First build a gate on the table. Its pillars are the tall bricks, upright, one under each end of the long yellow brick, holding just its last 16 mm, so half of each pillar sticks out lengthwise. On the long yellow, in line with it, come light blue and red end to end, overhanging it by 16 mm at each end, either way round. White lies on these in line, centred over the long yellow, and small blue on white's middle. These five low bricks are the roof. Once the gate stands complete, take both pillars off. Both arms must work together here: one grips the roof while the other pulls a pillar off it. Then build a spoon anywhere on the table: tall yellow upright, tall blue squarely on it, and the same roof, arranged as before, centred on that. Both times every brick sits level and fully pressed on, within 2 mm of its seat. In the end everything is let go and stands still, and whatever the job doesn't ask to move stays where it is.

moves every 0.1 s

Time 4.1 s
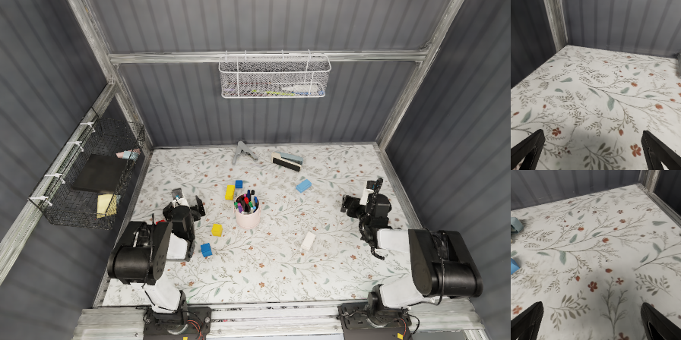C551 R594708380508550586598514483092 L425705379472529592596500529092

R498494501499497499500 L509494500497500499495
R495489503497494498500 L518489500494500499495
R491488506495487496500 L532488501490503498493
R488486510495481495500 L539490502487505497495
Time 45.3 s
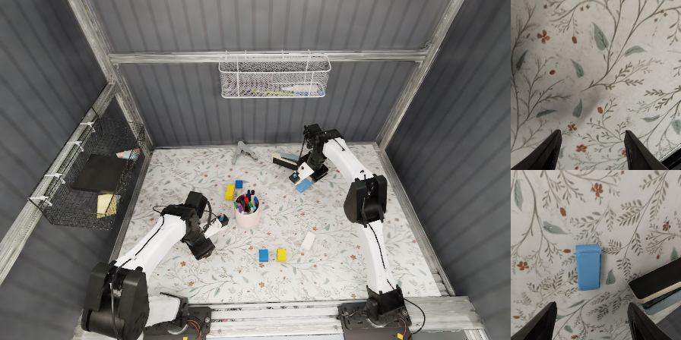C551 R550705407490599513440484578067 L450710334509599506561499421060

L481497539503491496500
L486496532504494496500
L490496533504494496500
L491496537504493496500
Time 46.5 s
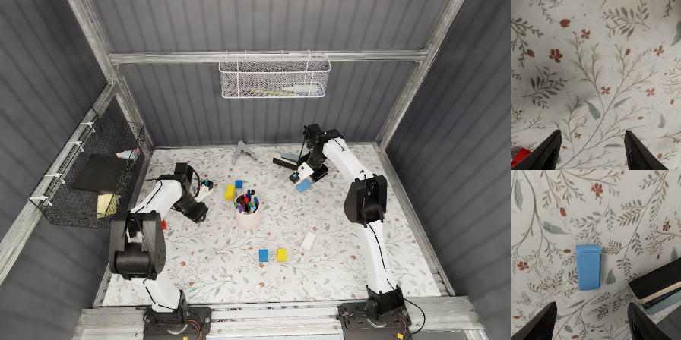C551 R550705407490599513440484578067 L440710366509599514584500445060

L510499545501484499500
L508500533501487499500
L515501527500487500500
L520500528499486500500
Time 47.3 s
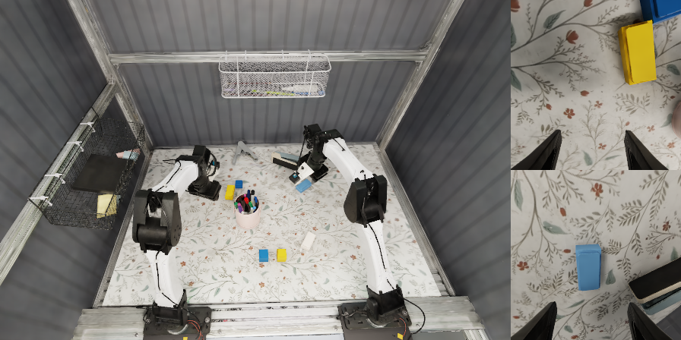C551 R550705407490599513440484578067 L450710387507598517595499468060

L531502524498486501500
L526503518499488501500
L521504512498489501500
L516504508497490502500
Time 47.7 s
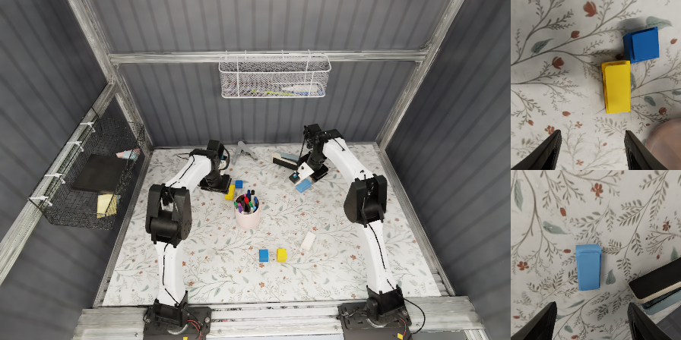C551 R550705407490599513440484578067 L459710393505598517598499478060

L516503510498491502500
L516503509498493502500
L513504505498494502500
L510504504498495502500
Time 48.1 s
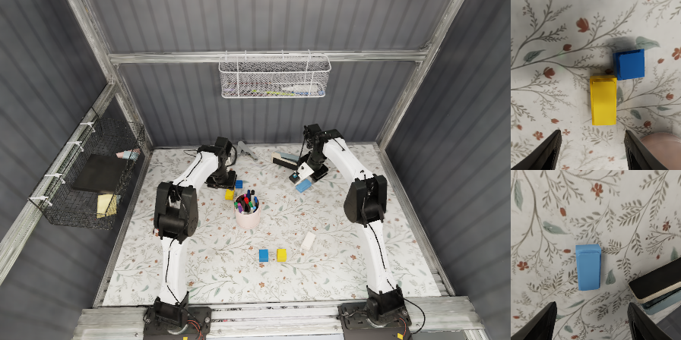C551 R550705407490599513440484578067 L464709396504598517599499485060

L508504504498496502500
L508505504499496502500
L508505504499497502500
L509505503499497502500
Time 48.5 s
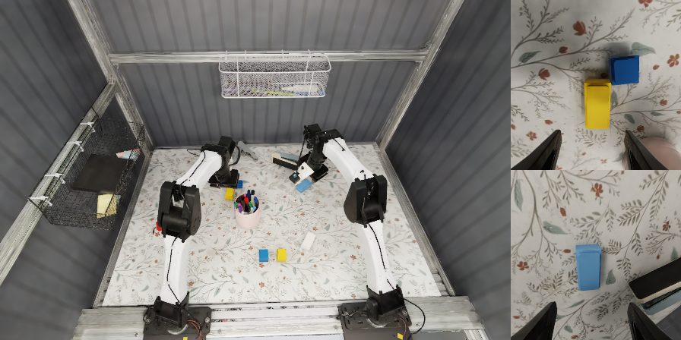C551 R550705407490599513440484578067 L466710397503599517599499489060

L507504504
L504504503
L502504501
L501504501
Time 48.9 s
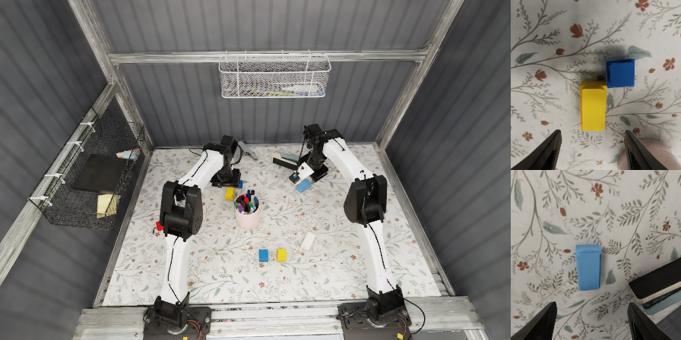C551 R550705407490599513440484578067 L468710397503599517600499491060

L501504502
L501504502
L501504501
L501503500
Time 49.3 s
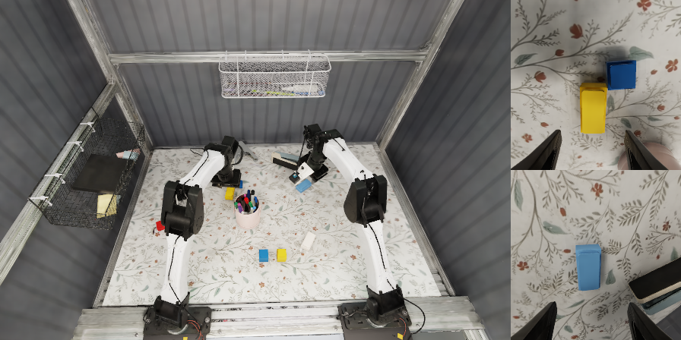C551 R550705407490599513440484578067 L468711398502599516600500490060

hold
hold
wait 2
L500509503500501500500
L500516505500502500500
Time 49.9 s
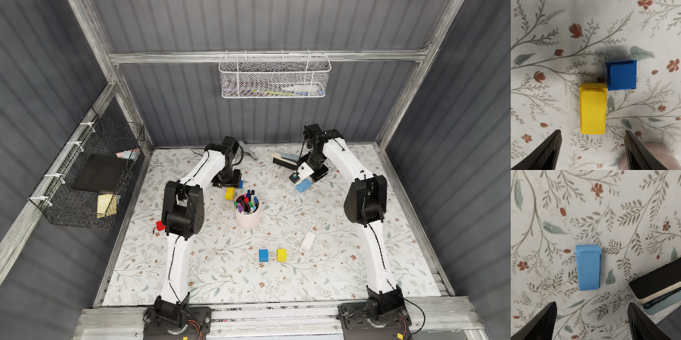C551 R550705407490599513440484578067 L468711398501599516600501490060

L499518506
L499519505
L499517504
L498517503
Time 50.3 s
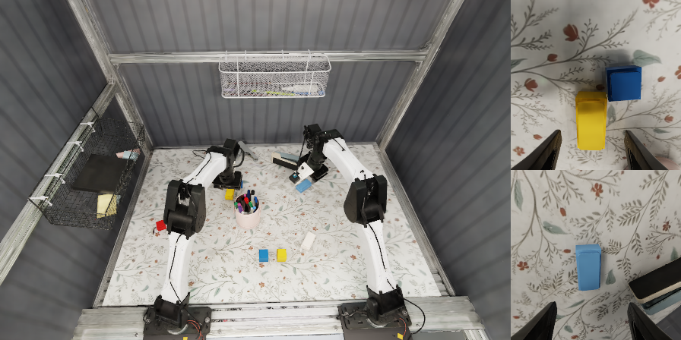C551 R550705407490599513440484578067 L468716399501599516599501490060

L498517503
L498517502
L497513501
L497512500500502500495
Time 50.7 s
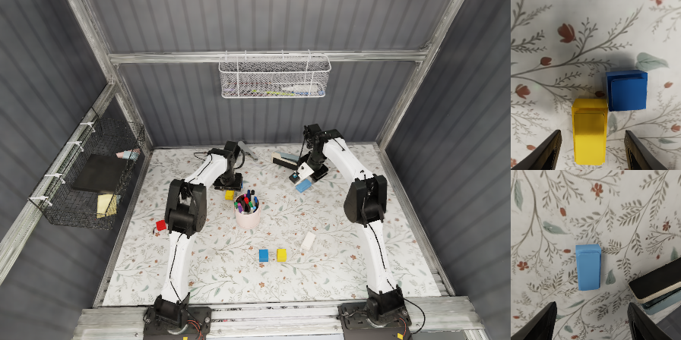C551 R550705407490599513440484578067 L468719400501599516599501490059

L497512500500502500495
L497513500
L497512500
L497510500
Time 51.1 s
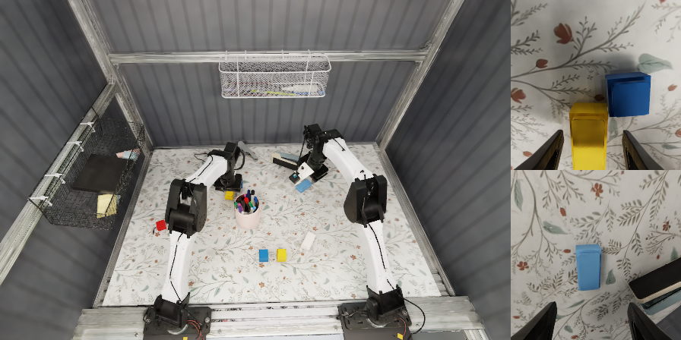C551 R550705407490599513440484578067 L469721400501599517599501489055

L497508499
L497507499
L496506498
L496506498
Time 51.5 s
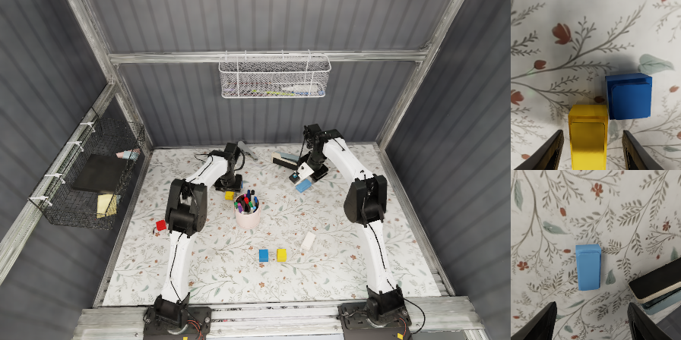C551 R550705407490599513440484578067 L468722400501599516599501489055

L497505498
L499502500
hold
hold
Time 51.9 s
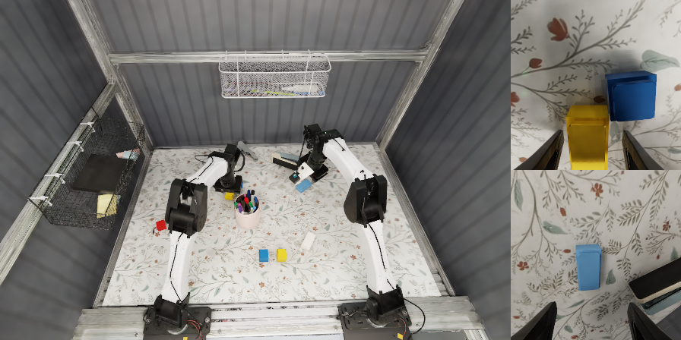C551 R550705407490599513440484578067 L468723400501599516599501487055

hold
hold
hold
L500499500499499499463
L500499500499499499463
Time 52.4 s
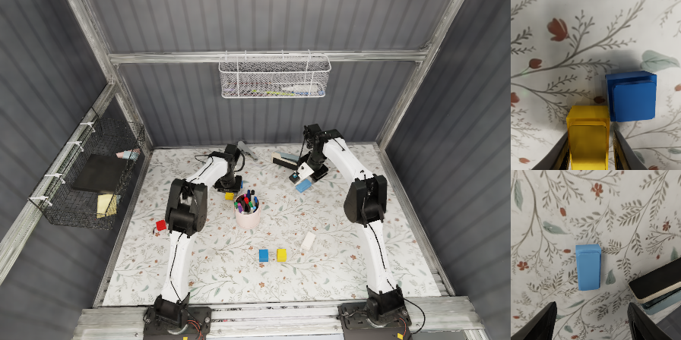C551 R550705407490599513440484578067 L468723400501599516599501487034

L500499500500499499480
L500499500500499500488
L500499500500500500488
L500499500500500500488
L500484498
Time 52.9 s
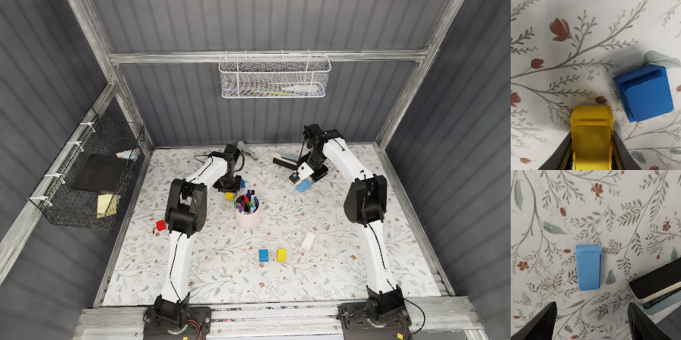C551 R550705407490599513440484578067 L468723400501599516599501488031

L499469497
L486466492500503499490
L474466488501507499490
L464469483501509499490
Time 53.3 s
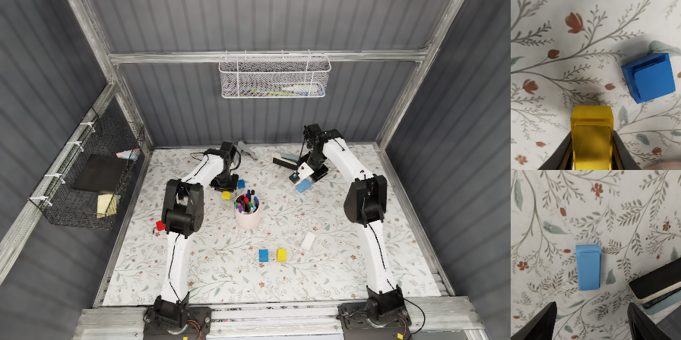C551 R550705407490599513440484578067 L463718397502599513599500486031

L460472480502512499490
L463476479503515499490
L466480479504517499490
L479483488505514499490
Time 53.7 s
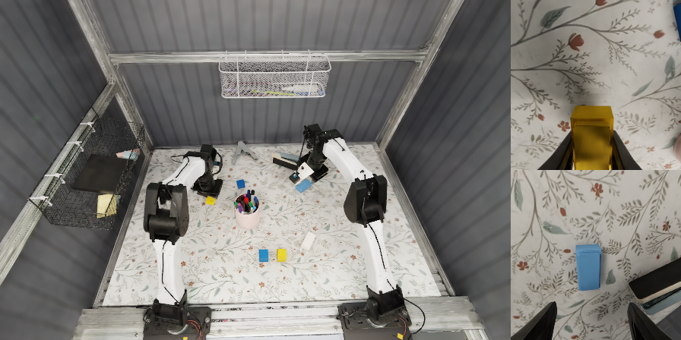C551 R550705407490599513440484578067 L449715388503600509597500477031

L481483487506515499490
L481484483506517498490
L476484475505519498490
L481482484506515499490
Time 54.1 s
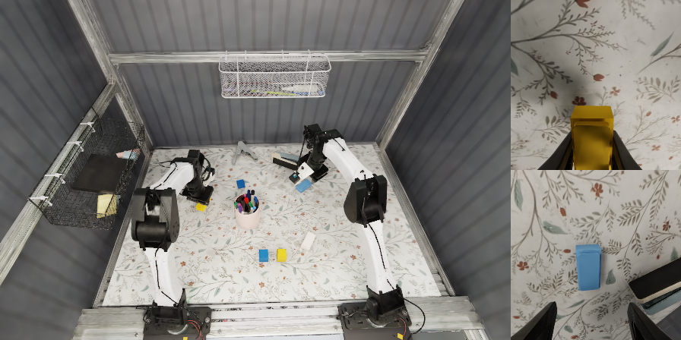C551 R550705407490599513440484578067 L441714381505600508594498465031

L487483481507516499490
L493485474506518499490
L493487463505520498490
L495486476505515498490
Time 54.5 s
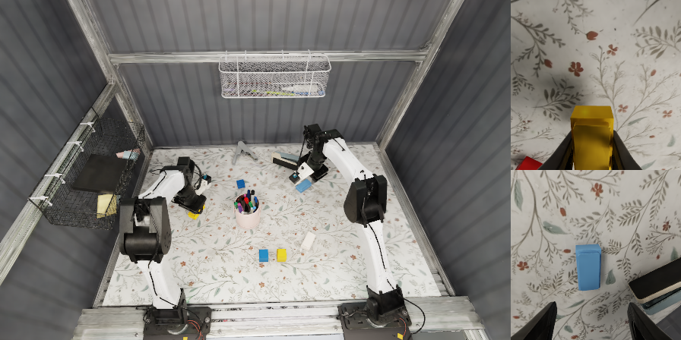C551 R550705407490599513440484578067 L437713370507599508587498452031

L499487476505515499490
L506489472505516499490
L509491459504518498490
L508489471504515498490
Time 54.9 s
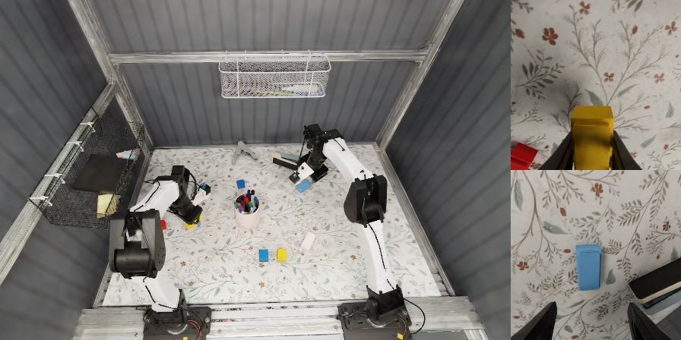C551 R550705407490599513440484578067 L437712360508599508581498441031

L512489473505515498490
L516491471504515498490
L521493460503517498490
L519492472503514498490
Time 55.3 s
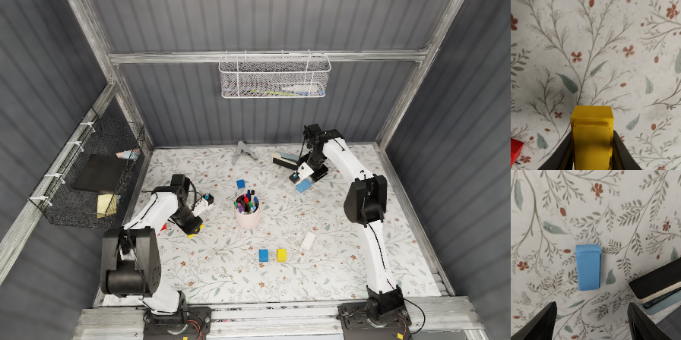C551 R550705407490599513440484578067 L440711350510599509572499431031

L522492473503514498490
L525494471502514498490
L530495463502516498490
L523493473502513498490
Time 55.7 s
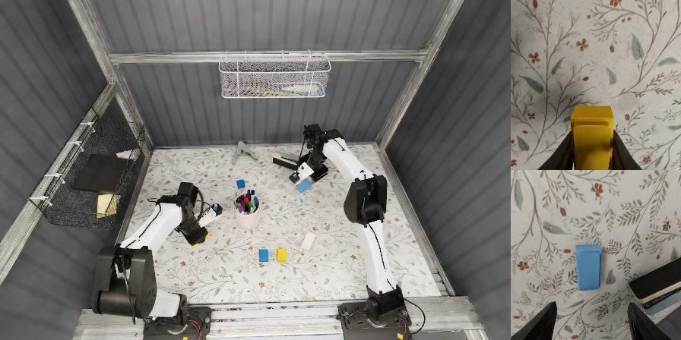C551 R550705407490599513440484578067 L447710341511599508562499422031

L525494474502512498490
L530495474501513498490
L537496469501515498490
L527495478501510498490
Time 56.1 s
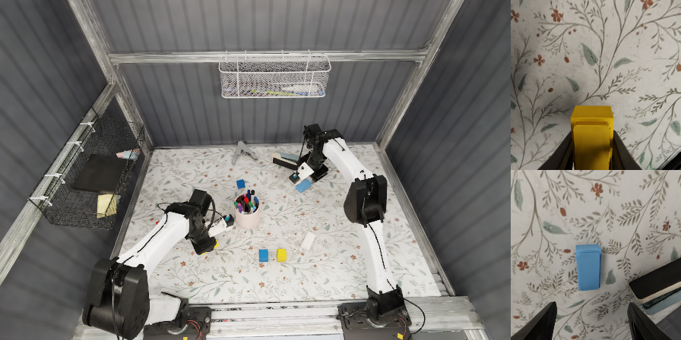C551 R550705407490599513440484578067 L456709334513599507549500413031

L527495481501509499490
L532495483500509499490
L541494481500513499490
L529494487501508499490
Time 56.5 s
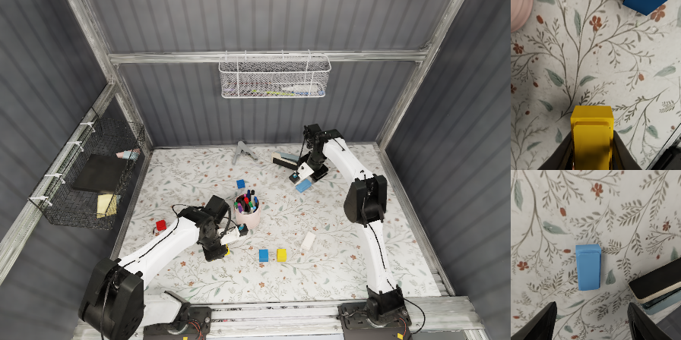C551 R550705407490599513440484578067 L467708328514599504536499407031

L530493494501507499490
L535492499502507499490
L545491500502511499490
L534491502503507498490
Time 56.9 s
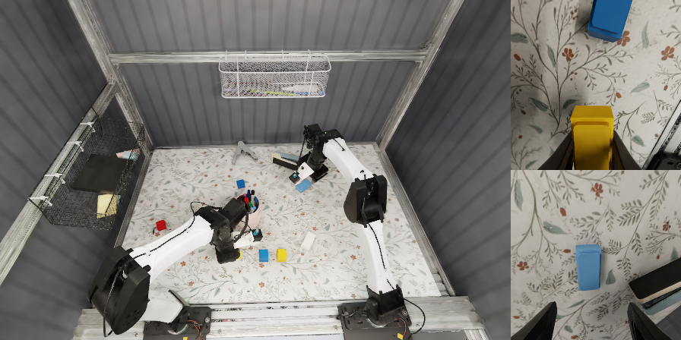C551 R550705407490599513440484578067 L477708325514599501525497403031

L533491506503506498490
L536491509503507498490
L546490510503511498490
L534492507502508498490
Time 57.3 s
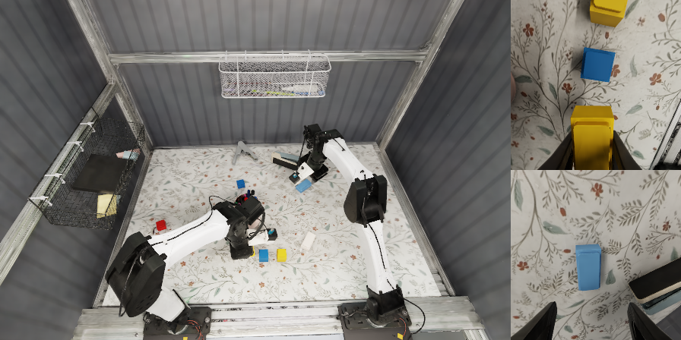C551 R550705407490599513440484578067 L488707328515599500517498401031

L533491508502508498490
L535491509502509498490
L541490509502511498490
L534492506502510498490
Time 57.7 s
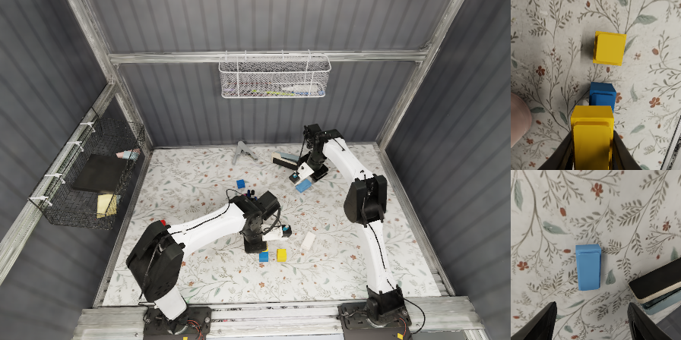C551 R550705407490599513440484578067 L499705332516599500509499400031

L526496502501508499490
L522500499501507499490
L521502497500506499490
L519502497501506499490
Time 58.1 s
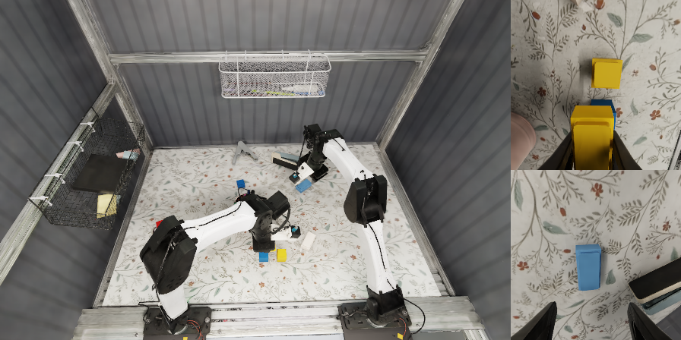C551 R550705407490599513440484578067 L505707332515599499504498400031

L517499498501505498490
L514497499501504498490
L512498498502504497490
L511500497502503497490
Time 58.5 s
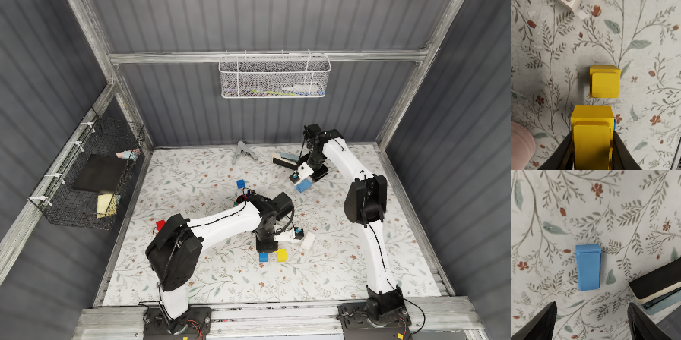C551 R550705407490599513440484578067 L508708332515599499502498400031

L510503495501503498490
L509505494501503498490
L507506494
L505504495
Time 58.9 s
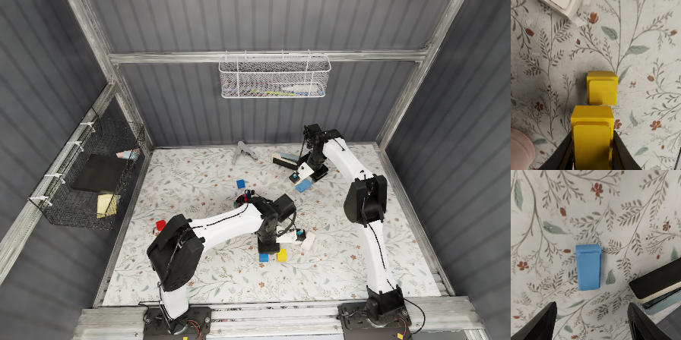C551 R550705407490599513440484578067 L509709332516599499501499400031

L504502496
L504501496
L503502496
L503502496
